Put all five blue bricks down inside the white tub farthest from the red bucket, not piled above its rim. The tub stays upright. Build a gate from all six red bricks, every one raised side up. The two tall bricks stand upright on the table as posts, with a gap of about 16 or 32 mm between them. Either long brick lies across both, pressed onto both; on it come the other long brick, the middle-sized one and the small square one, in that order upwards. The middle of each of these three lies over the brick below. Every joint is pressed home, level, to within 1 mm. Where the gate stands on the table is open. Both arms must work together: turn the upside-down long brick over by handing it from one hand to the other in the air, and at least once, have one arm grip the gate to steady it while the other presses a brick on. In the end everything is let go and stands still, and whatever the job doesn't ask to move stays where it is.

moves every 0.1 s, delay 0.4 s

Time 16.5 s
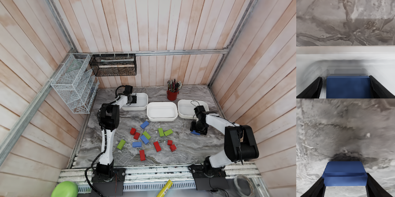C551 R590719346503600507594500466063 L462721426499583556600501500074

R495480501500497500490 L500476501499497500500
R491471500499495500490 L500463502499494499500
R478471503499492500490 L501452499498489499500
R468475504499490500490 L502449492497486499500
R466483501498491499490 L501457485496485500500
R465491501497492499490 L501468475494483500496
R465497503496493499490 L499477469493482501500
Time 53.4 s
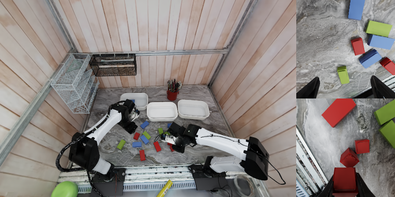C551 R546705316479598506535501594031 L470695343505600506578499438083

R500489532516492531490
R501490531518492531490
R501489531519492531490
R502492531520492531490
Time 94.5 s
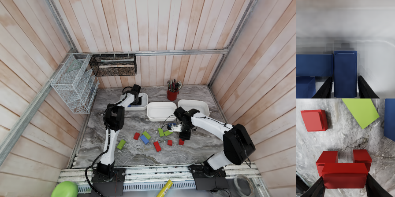C551 R563709335502600498525502597063 L476722417500592540600500500042

R504501501500496500490 L500474499500503500500
R504502501500497500490 L501460500500505500500
R503503501 L503449492500508500500
R502503500 L505445483499511500500
R502504500 L505448475498512500500
R502504500 L508449467499514499500
R502504500 L511453460500515498500
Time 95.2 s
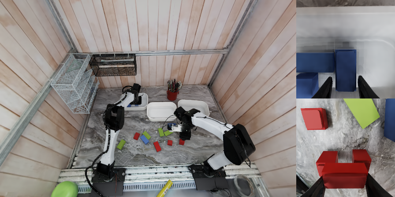C551 R563709335502600498523502597063 L476718417500592539600501499042

R502504499 L511461452499516498500
R502504499 L510469465500513498500
R503505498 L510475466500513498500
R503505498 L510480464500514498500
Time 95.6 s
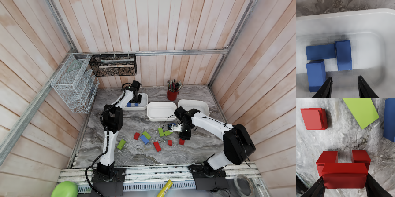C551 R563709336502600498523502597063 L477709411502593536600502490042

R502504497 L511483455499515498500
R501502498 L511478466502513497500
L513476469504513496509
R500502499 L512478467504513496509
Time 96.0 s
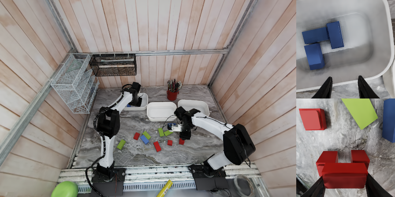C551 R564710336501600498522501598063 L479704398505594533598502480042

L512482459502514497505
L512482468502513497500
L512482468503513497511
L511484465502513497511
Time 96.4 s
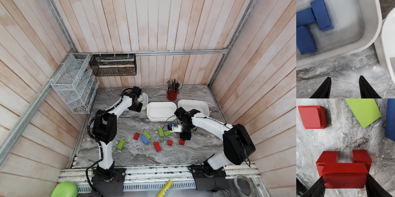C551 R564710336502600498522502598063 L481703387507595529595502470046

L511487456501514497506
R500501500 L511485466501512497500
R500502500 L511485466501512497511
L510487464501513497511
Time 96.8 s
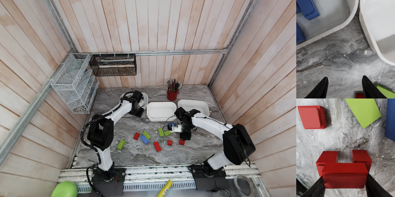C551 R564710336502600498522502598063 L483703375510596527591502459058

L509490454500514498506
L508489463500512497500
R501503500 L509489464500512497505
R501505500 L509493462499512498505
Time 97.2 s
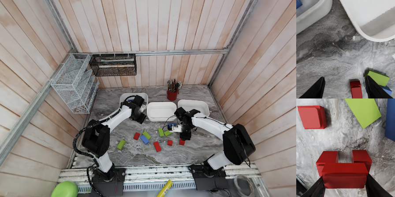C551 R564710336502600498522502598063 L486702365512596525587502451066

R501507500 L508497456499513499500
R500508499498500500490 L509499457499513499500
R500510499 L507499463499511498500
R500508500 L505499471499509498500
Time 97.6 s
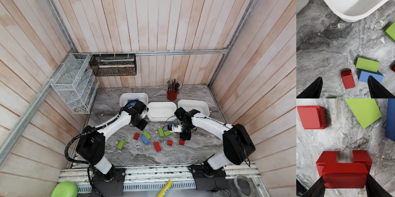C551 R564711336502600498522502598063 L488701353514596523581502441073

R500510499498499499490 L505501477500508498500
R500512499 L505501483500507497500
R500513499497500499490 L505501486501506497500
R501513498497500499490 L504498491501504497500
